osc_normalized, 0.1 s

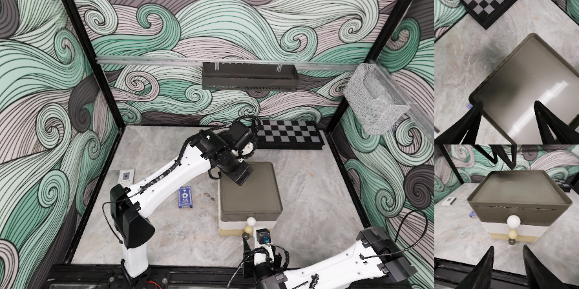R 79 -60 186, 89 16 -42, 16 -99 -2, 44. L 289 -16 253, 34 -33 -88, -70 -72 0, 77. Camera -144 60 877, 66 -1 -75, 2 -100 2

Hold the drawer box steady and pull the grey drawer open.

[0.000, 0.000, 0.000, -0.002, -0.001, -0.007, 0.05, 0.004, -0.002, -0.004, -0.001, -0.003, 0.009, -0.67]
